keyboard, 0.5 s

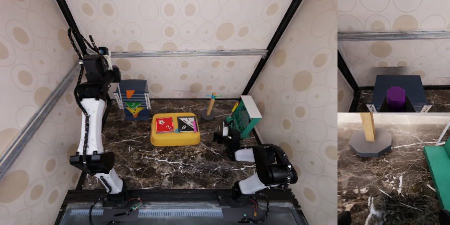R 356 820 502, 4 49 87, 100 -5 -2, 96. L -271 395 604, 1 29 96, 100 0 -1, 17. Camera 879, -1 77 64, 100 1 0

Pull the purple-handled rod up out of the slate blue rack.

L> f108 s45 k17 x3
